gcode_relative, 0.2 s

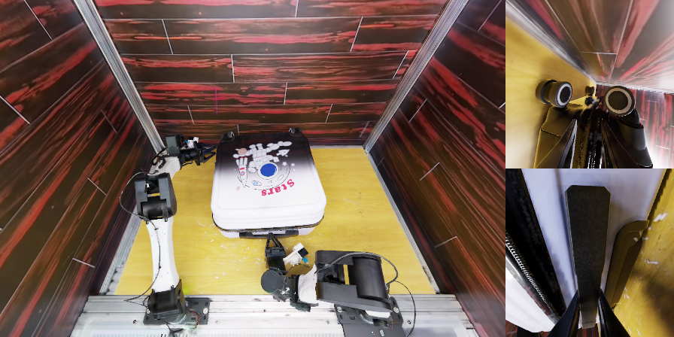R 215 -5 69, 99 11 -12, -12 -1 -99, 23. L 616 248 118, 49 -83 -27, 15 -23 96, 35. Camera -46 58 797, 63 0 -78, 0 -100 -1

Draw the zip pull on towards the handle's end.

T1 G91 G1 X0.0 Y0.0 Z0.0 A0.0 B0.0 C0.0 S0.0
T2 G91 G1 X-23.1 Y6.9 Z-7.0 A-2.2 B-1.1 C-5.3 S0.0
